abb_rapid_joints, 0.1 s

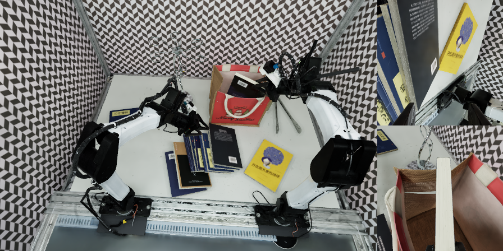R joints -2 93 85 -34 -51 -50, 422 -186 286, 48 76 -43, 87 -44 21, 14. L joints -30 90 63 -26 41 -49, 279 15 161, 5 -79 -61, 8 -61 79, 40. Camera -170 45 867, 55 3 -83, 6 -100 0
T_ROB_R: MoveAbsJ [-2.0,92.9,85.2,-34.5,-51.1,-49.6], vmax, fine, tool0;
T_ROB_R: g_MoveTo 13.8;
T_ROB_L: MoveAbsJ [-30.3,90.3,62.8,-26.1,40.7,-49.4], vmax, fine, tool0;
T_ROB_L: g_MoveTo 40.5;

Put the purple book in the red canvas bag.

T_ROB_R: MoveAbsJ [1.3,98.4,87.9,-39.2,-43.8,-51.8], vmax, fine, tool0;
T_ROB_R: g_MoveTo 0.0;
T_ROB_L: MoveAbsJ [-30.3,90.1,62.0,-27.3,40.7,-49.4], vmax, fine, tool0;
T_ROB_L: g_MoveTo 39.3;
